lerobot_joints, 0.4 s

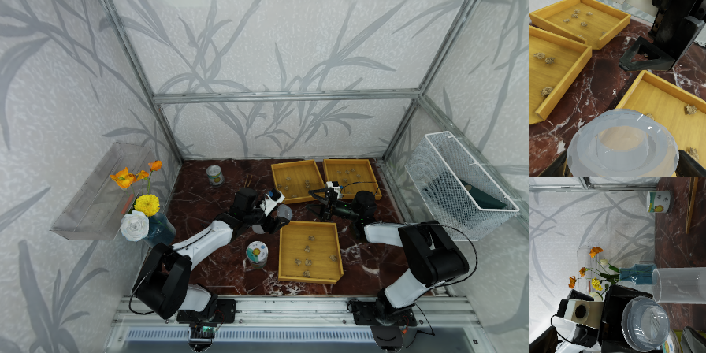R joints 15 95 36 59 -56 90, 337 -72 195, 34 94 -1, -1 0 -100, 93. L joints -28 80 45 1 33 10, 295 38 162, 34 -81 -48, -87 -46 16, 73. Camera -125 69 888, 64 4 -76, 2 -100 -3
{"right_j1.pos": 14.6, "right_j2.pos": 94.6, "right_j3.pos": 35.6, "right_j4.pos": 59.1, "right_j5.pos": -56.5, "right_j6.pos": 89.8, "right_grip.pos": 100, "left_j1.pos": -27.6, "left_j2.pos": 80.1, "left_j3.pos": 45.2, "left_j4.pos": 0.9, "left_j5.pos": 33.4, "left_j6.pos": 10.1, "left_grip.pos": 79}

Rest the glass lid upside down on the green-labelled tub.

{"right_j1.pos": 14.6, "right_j2.pos": 94.6, "right_j3.pos": 35.6, "right_j4.pos": 59.1, "right_j5.pos": -56.5, "right_j6.pos": 89.8, "right_grip.pos": 100, "left_j1.pos": -28.0, "left_j2.pos": 86.4, "left_j3.pos": 38.8, "left_j4.pos": 36.6, "left_j5.pos": 42.3, "left_j6.pos": 4.5, "left_grip.pos": 73}
